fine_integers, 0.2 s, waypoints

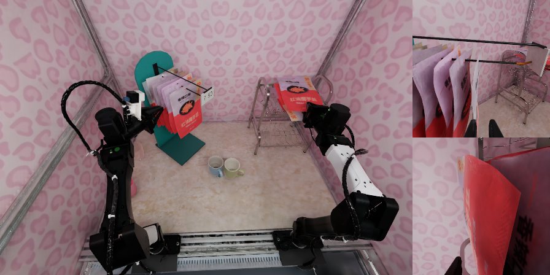R 450 -382 377, 99 -8 -15, -15 0 -99, 31. L 363 255 456, 75 -66 2, -66 -75 7, 13. Camera -145 95 870, 66 -2 -75, -3 -100 0
45010,-38175,37694,-12830,13768,-11997,3135,36338,25509,45574,17775,-6004,17747,1309

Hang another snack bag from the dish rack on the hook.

45133,-37678,38483,-11884,12647,-12511,1840,36350,25510,45571,17775,-5998,17743,1390
